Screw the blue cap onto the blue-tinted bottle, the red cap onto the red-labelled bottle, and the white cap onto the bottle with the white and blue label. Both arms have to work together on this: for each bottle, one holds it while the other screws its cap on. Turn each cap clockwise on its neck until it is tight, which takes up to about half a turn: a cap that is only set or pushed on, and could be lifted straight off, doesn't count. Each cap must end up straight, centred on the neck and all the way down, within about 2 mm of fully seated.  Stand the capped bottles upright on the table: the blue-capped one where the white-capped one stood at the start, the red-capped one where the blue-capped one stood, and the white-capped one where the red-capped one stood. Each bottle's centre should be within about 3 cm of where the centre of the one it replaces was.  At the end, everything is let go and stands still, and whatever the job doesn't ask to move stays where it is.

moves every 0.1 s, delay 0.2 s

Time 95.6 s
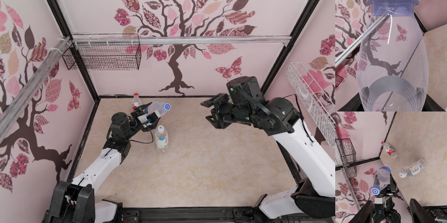C549 R535623356452564561539577450056 L485648381567504574553568449067

R532516499500498487500 L483519504493506489490
R534517501499498487500 L484523503492506489490
R540521504498500486500 L479531506490504488490
R540520504498499487500 L480536505487505486490
R537520502497498488500 L484536504486506484490
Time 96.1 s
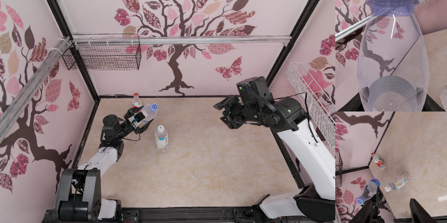C549 R550629359465571562551570449056 L476658384571504571558552438067

R525514498498497491500 L490524501491505488490
R512509495499497494500 L493524500490505487490
R503505493499497497500 L494525500489505486490
R502503493 L493536502485505485490
R501503494 L492544501483504485490
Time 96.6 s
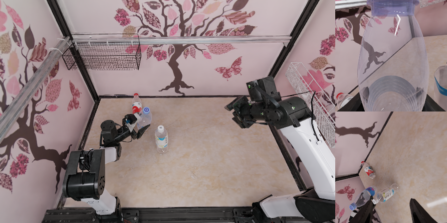C549 R562634362474575561558562448056 L472672385575505566562530427067

R501503494 L494530500488503488490
R501502494 L495525499493503491490
R501502496 L496520499497502494490
R500501498 L495522500497501495490
L495521500497500496490
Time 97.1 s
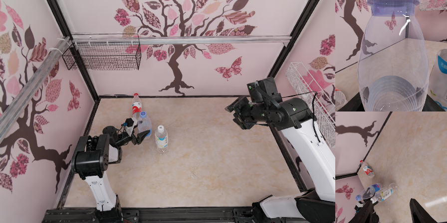C549 R562634361474575560559562448056 L471686386579505561561505421067

L495516500498500497490
L495514500
L494513501
L494512501
L494512501
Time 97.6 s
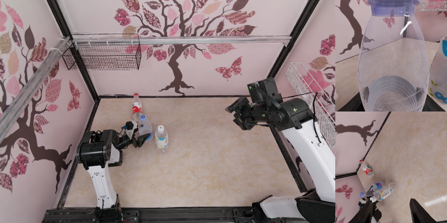C549 R562635361474576560559561448056 L471693385581504559559499419067

L495511502
L495512502
L494510502
L494507502
L494504503
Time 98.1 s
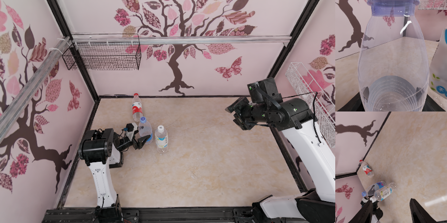C549 R562635361474576560559561448056 L471697385581504559559498419067

L495504503
L495505503
L494505503
L495504503
L497501502
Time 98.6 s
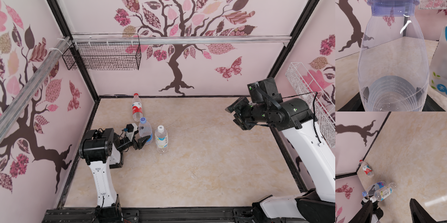C549 R562635361474576560559561448056 L470698385581504559559499419067

hold
hold
hold
L500501500500500500527
L500501500500500500527
L500501500500500500524
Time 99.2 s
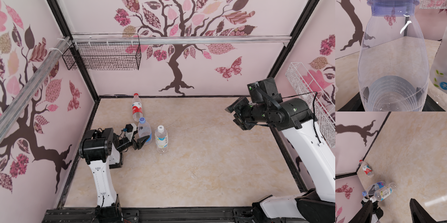C549 R562635361474576560559561448056 L469698385580504560560499420068

hold
hold
hold
L492499495
L485498489
L474495481
